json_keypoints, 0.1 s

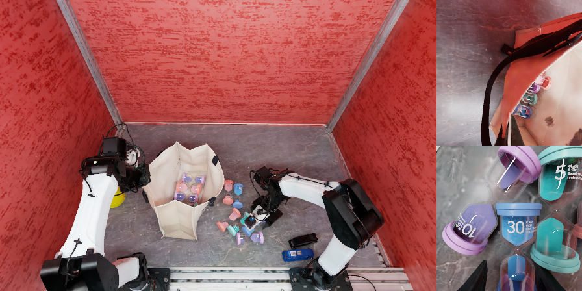R 198 -122 30, -24 24 -94, 77 64 -3, 53. L 278 294 206, 41 -24 -88, 20 -92 34, 2. Camera -120 58 888, 63 -2 -77, 0 -100 2
{"right": {"points": [227.0, -150.7, 143.3, 170.7, -144.9, 31.4, 226.3, -98.2, 29.4]}, "left": {"points": [229.3, 323.4, 311.8, 280.2, 284.2, 209.8, 275.8, 304.6, 202.2]}}

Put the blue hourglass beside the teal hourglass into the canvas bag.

{"right": {"points": [229.6, -144.9, 130.3, 177.4, -134.2, 18.0, 227.4, -93.1, 17.3]}, "left": {"points": [229.4, 323.3, 311.8, 280.1, 285.3, 209.4, 276.1, 303.7, 202.6]}}
